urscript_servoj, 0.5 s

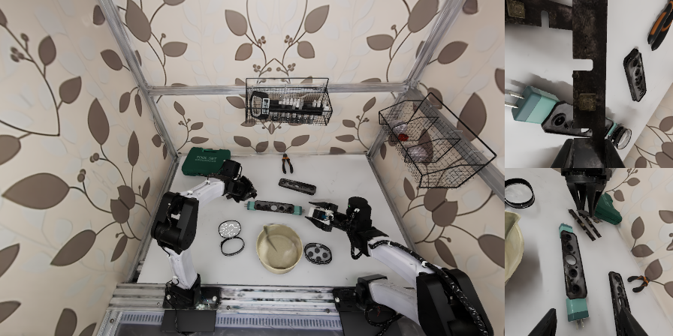R joints 9 64 21 15 -40 -55, 278 -143 153, 56 76 -34, 77 -32 55, 50. L joints -20 106 72 -24 23 -64, 399 89 106, 32 -54 -78, 49 -61 63, 24. Camera -145 48 887, 66 4 -75, 1 -100 -4
servoj([0.1638, 1.1223, 0.3679, 0.2675, -0.7038, -0.9578]) # right
rq_move(117) # right
servoj([-0.3524, 1.8509, 1.2501, -0.4263, 0.4079, -1.1095]) # left
rq_move(189) # left

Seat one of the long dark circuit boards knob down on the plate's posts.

servoj([0.1331, 1.5089, 0.4307, 0.8088, -1.0246, -1.2084]) # right
rq_move(118) # right
servoj([-0.3035, 1.7826, 1.0314, 0.0376, 0.8802, -1.0796]) # left
rq_move(202) # left
